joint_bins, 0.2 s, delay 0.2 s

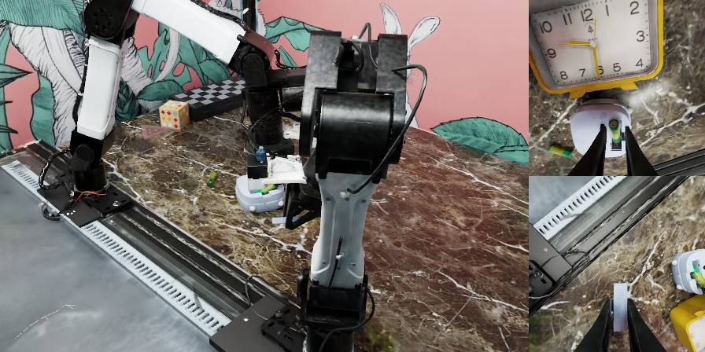R joints 34 75 48 -63 -26 -105, 123 -130 89, -25 36 -90, 67 74 11, 20. L joints -53 108 79 -53 -5 -26, 232 5 67, 14 -7 -99, -47 -88 0, 22. Camera -406 -567 579, 62 59 -51, 69 -73 0

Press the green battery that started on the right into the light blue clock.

128 128 128 128 128 128 48 128 130 128 128 128 127 58
